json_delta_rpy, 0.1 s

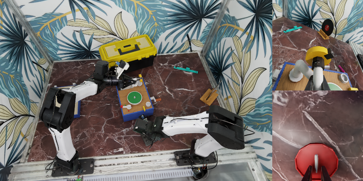R 114 -86 19, 16 9 -98, 41 -91 -2, 17. L 386 -22 176, 6 -97 -25, -92 -16 37, 13. Camera -139 -7 882, 55 -3 -84, -8 -100 -1

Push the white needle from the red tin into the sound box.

{"right": {"grip": 0.17}, "left": {"grip": 0.00}}
